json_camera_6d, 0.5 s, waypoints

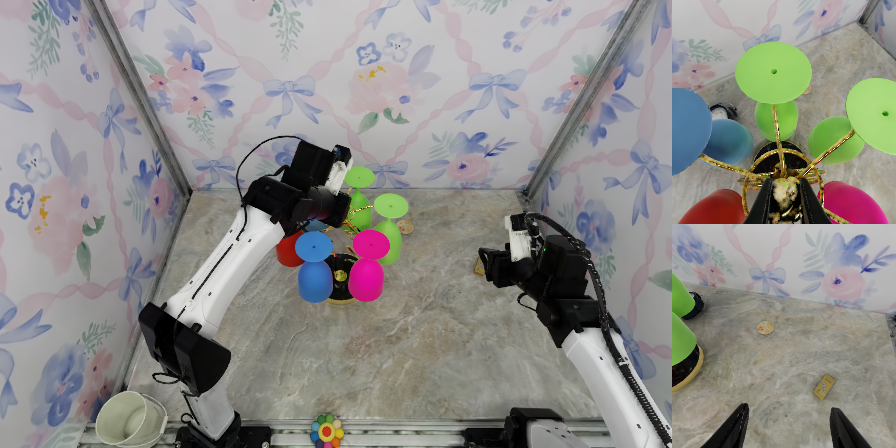R 349 58 788, -17 -36 92, 98 -15 12, 60. L 6 -41 775, 39 -2 92, 85 38 -35, 20. Camera 902, -1 -62 -78
{"right": {"position": [0.349, 0.058, 0.788], "rotation": [-0.096, -0.920, -0.381, 0.981, -0.152, 0.120], "gripper": 0.060}, "left": {"position": [0.006, -0.041, 0.775], "rotation": [0.341, -0.925, -0.170, 0.855, 0.380, -0.353], "gripper": 0.020}}

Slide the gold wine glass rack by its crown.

{"right": {"position": [0.349, 0.059, 0.789], "rotation": [-0.096, -0.920, -0.381, 0.981, -0.152, 0.120], "gripper": 0.060}, "left": {"position": [-0.020, -0.037, 0.740], "rotation": [0.307, -0.905, -0.293, 0.851, 0.399, -0.340], "gripper": 0.000}}
